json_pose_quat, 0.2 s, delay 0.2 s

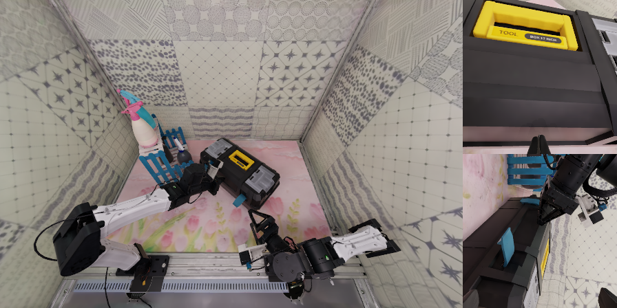R 117 -141 227, 78 58 -24, 19 14 97, 93. L 315 -23 178, 54 -68 -50, -70 -69 19, 0. Camera -47 -60 802, 64 -1 -77, 0 -100 0
{"right": {"position": [0.117, -0.141, 0.227], "rotation": [0.278, 0.356, 0.702, 0.550], "gripper": 0.093}, "left": {"position": [0.315, -0.023, 0.178], "rotation": [0.266, 0.817, -0.288, 0.423], "gripper": 0.000}}

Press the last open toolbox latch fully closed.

{"right": {"rotation": [0.278, 0.357, 0.702, 0.550], "gripper": 0.094}, "left": {"position": [0.228, -0.084, 0.189], "rotation": [0.136, 0.887, -0.311, 0.314]}}
